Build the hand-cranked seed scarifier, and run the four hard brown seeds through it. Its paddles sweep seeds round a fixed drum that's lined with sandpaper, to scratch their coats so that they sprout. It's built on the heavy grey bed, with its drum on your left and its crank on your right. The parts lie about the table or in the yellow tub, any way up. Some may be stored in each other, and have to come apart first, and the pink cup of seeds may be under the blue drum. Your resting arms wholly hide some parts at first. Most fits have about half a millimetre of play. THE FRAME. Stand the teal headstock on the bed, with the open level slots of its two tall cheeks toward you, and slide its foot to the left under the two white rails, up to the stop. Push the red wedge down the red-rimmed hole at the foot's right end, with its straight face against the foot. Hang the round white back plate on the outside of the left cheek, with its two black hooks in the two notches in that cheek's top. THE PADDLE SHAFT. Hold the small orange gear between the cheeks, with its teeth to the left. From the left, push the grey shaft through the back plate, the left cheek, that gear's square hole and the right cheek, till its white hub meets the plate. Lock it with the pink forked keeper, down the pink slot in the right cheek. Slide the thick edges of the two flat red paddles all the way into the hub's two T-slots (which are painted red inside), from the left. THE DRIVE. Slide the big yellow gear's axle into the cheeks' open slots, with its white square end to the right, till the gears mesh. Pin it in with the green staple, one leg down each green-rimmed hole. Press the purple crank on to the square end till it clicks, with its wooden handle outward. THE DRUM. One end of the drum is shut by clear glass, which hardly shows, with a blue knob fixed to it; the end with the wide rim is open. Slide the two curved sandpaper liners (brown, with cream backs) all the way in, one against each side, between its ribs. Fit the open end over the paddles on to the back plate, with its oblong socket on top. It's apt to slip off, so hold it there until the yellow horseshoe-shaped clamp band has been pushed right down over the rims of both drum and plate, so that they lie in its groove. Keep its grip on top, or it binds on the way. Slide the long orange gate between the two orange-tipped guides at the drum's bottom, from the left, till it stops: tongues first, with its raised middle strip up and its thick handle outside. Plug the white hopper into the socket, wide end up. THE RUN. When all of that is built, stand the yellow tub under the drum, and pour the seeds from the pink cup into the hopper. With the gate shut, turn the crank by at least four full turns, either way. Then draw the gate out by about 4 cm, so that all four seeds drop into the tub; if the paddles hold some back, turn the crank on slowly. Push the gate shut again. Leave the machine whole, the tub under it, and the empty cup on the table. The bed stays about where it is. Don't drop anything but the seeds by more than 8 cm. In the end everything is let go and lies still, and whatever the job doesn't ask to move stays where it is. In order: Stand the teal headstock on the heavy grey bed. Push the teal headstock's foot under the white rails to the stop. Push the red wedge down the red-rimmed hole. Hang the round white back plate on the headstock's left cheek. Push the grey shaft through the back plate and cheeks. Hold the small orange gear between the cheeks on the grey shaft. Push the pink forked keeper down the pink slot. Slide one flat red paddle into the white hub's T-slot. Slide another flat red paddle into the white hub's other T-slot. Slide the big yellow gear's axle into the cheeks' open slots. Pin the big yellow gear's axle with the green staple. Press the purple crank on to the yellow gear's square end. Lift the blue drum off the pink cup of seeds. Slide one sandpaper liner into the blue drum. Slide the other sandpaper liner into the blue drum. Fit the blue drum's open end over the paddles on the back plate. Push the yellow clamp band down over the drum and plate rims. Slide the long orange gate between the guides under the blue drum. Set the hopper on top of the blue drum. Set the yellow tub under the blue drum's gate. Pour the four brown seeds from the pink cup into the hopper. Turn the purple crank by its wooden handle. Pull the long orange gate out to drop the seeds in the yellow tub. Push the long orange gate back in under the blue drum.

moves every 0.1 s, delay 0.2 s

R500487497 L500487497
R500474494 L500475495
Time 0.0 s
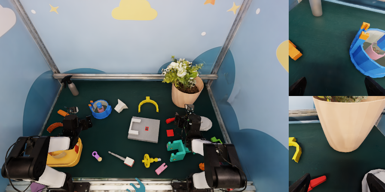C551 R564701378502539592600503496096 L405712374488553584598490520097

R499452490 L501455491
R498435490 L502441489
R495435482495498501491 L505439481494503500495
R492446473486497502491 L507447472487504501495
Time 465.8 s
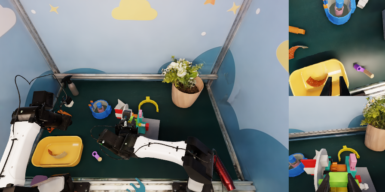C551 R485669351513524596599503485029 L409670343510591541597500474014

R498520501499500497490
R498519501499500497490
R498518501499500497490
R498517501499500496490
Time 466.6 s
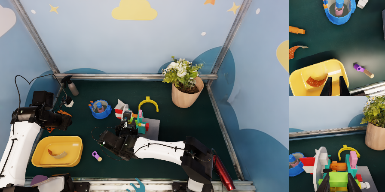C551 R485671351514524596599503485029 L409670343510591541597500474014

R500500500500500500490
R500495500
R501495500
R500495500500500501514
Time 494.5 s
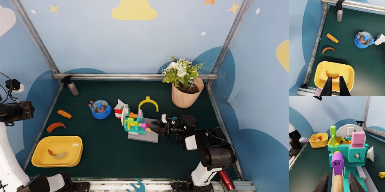C551 R512687349401501516516504599036 L384635339487577563598500521014

hold
hold
hold
hold
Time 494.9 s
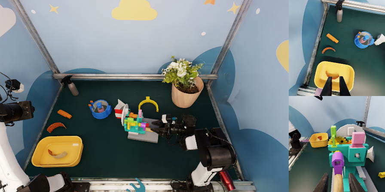C551 R512687349401501516516503599036 L384635339487577563598500521014

hold
L507509508498501499500
L513517515496503498500
L519526523495504497510
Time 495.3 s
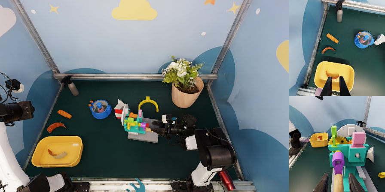C551 R512687349401501516516502599036 L384635339487577563598500521014

L520531527494504497510
L516529526495502498506
L515529528495502498507
L515528528495502499507
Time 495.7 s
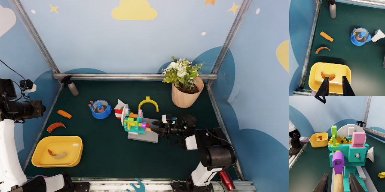C551 R512687349401501516516502599036 L390641344492580560599498515023

L516528528495502499500
L518530528495502499507
L518531528495502499507
L518530527495502499500
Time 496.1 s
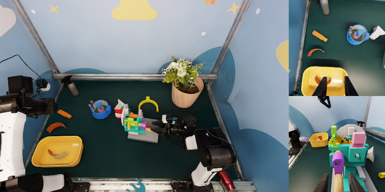C551 R512687349401501516516502599036 L396651353497584554599497510031

L518531528494502499507
L519532528494503499507
L519531526494503500500
L520532526494503500507
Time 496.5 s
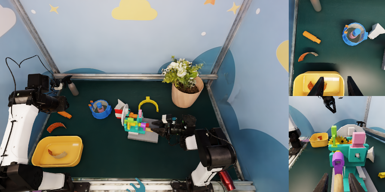C551 R512687349401501516516502599035 L402660361501587549600496506041

L521532526494504501506
L520532525494503501500
L521532525494504501500
L521530526494504501500
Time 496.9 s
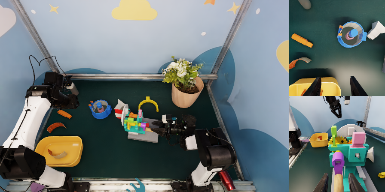C551 R512687349401501516516502599035 L409670370503590543600496501049

L520526526495504501500
L521525528496504502500
L522525527496504502500
L522525526496504502500
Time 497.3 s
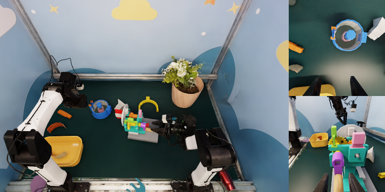C551 R512687349401501516516502599035 L414679376505593536600496497049

L520524524496504502500
L517522521496503502500
L515518517496503502500
L513515514497502502500
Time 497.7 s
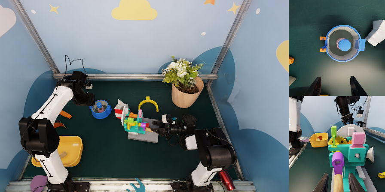C551 R512687349401501516516502599035 L421688386505595531600498491049

L511512509497502502500
L510511506497502502500
L508510505497501502500
L508511504496501502500
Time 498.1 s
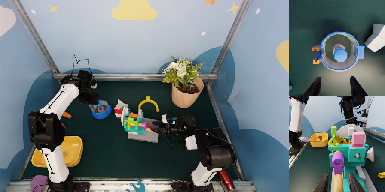C551 R512687349401501516516502599035 L424692391505595530599498489049

L507511503496501502500
L507511502496501502500
L507511500495502502500
L507510499495501502500
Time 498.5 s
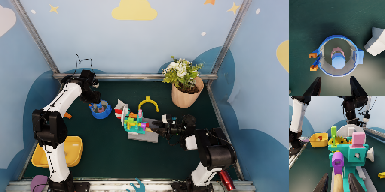C551 R512687349401501516516502599035 L426694394505595529599499488049

L505508497496501502500
L504507494496501502500
L503506493496501502500
L503506493496501502500
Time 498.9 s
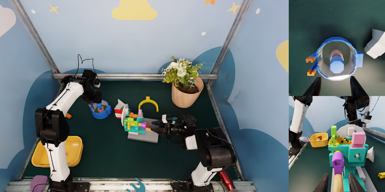C551 R512687349401501516516502599035 L427695395504596529599499487049

L503506493496501502500
L503506494496501501500
L501505496
L499503499
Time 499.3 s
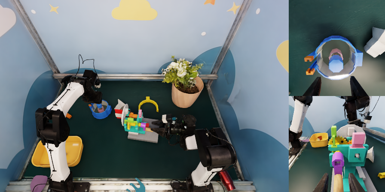C551 R512687349401501516516502599035 L428696394504596527599500487049

hold
L500498501
hold
hold
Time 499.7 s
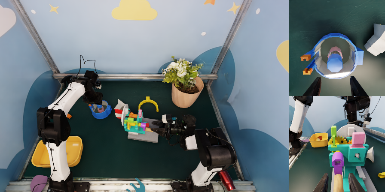C551 R512687349401501516516502599035 L428697394503597525599500486049

hold
L499508503
L498516505
L499517505
L499522505500499500500
L500523504
L499522504
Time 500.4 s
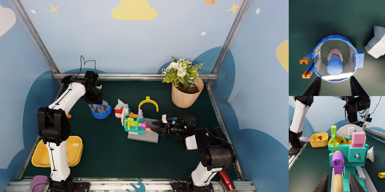C551 R512687349401501516516502599035 L428699395503597526599500486049

L499520504
L499516503
L499515503
L499515502
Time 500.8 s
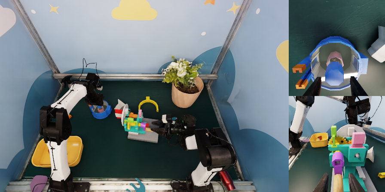C551 R512687349401501516516502599035 L428703396503597526599500486049

L499517502
L499518501
L499515501
L499512500
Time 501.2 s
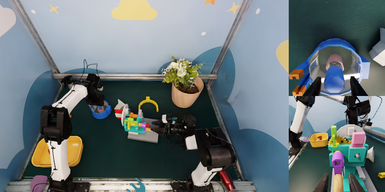C551 R512687349401501516516502599035 L428705397503596526599500486049

L499509499
L498508499
L498508498
L498509498
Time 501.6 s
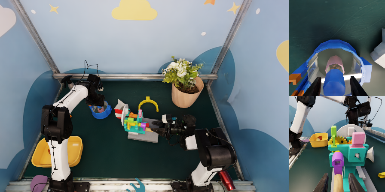C551 R512687349401501516516502599035 L428707398503596526599500486049

L498507498
L499504499
L499502501
hold
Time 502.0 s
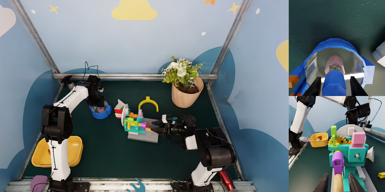C551 R512687349401501516516502599035 L428709397503597525599500486049

hold
hold
hold
hold
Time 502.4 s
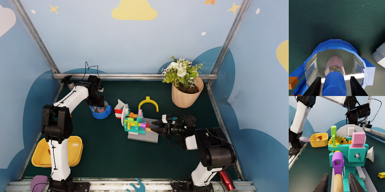C551 R512687349401501516516502599035 L428709397503597526599500486049

L499500499500500500460
L499500499500500500460
L499500499500500500470
L500500499500500500471
L500500499500500500471
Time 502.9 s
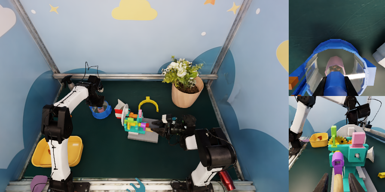C551 R512687349401501516516502599035 L428709397503597526599500487030

L500500499500500500471
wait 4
R500495495497501501500 L500488499
R500491491493501501500 L500475499
R501483485486503502508 L500462499
R502477480480505502508 L501448502
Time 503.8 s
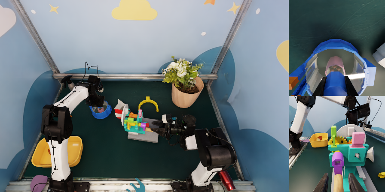C551 R512686349401501516516503599035 L428709397503597525599501487030

R502478479477506503510 L500442498504500498490
R502484481474506502506 L499443489505500498490
R502494485474505502500 L498450481504501498490
R502496486474505502506 L498441475506501497490
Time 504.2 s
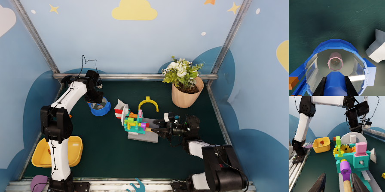C551 R513677344402500520520513597046 L428699397503597525599501487030

R501497486475505502506 L499434473510502496490
R501494485476505502500 L499433470511502495490
R500498488481504502500 L501447477509502495490
R500498488481503502505 L505451478511503494490
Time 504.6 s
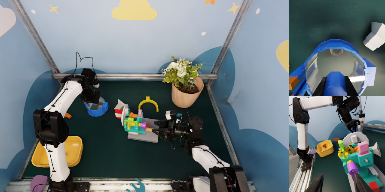C551 R514672340403503525524532592053 L426690390503597525599500487030

R500496488481503502505 L508454476512504494490
R500490485480504502500 L511450471514505493490
R499490488486503502500 L511450481515505493490
R499486487484503503500 L518448483520506491490
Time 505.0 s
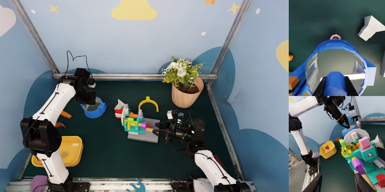C551 R515670337404505529528547584057 L425681381506596529599498487030

R499484486480504503500 L523452482523507489490
R499484486483504503500 L523459483520507489490
R499479484482505504500 L529453484524508487490
R499482483477506504500 L534449487528508484490
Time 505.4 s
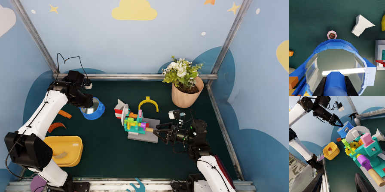C551 R515666334406507532530559575057 L427674372511592538599494485030

R498480483474507505500 L537450482530509482490
R496478484473508505500 L539446480531510480490
R494482487472509505500 L539441483532511478490
R493486489472510505500 L540440484532512478490
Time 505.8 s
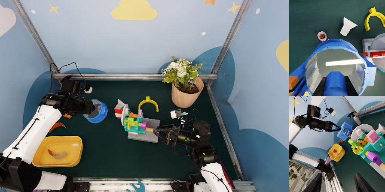C551 R515658329407510536531573561057 L433669363523583550597487478030

R492488493472512505500 L540439483532512477490
R492488496473513506500 L540439481531513477490
R492485498474514507500 L539437479531514476490
R492484499475515508500 L539434478531514475490
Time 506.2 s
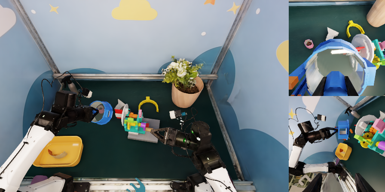C551 R511653324409515538531587539057 L441663355539567563592477467030

R492483499476516509500 L538433477531515475490
R492483501477516509500 L538431475531516474490
R493482502478517510500 L536429473530516474490
R497485505484514508500 L527435480526512479490
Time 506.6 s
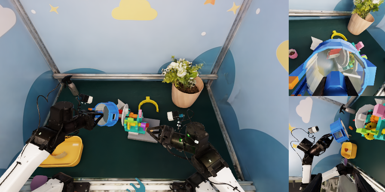C551 R508649322411520542529594516057 L449658348554551567584469456030

R497485504485515509500 L526433478526513478490
R496483503484515510500 L526433475526513477490
R492479498483514512500 L529432467528516475490
R497481501488512510500 L522436472525513479490
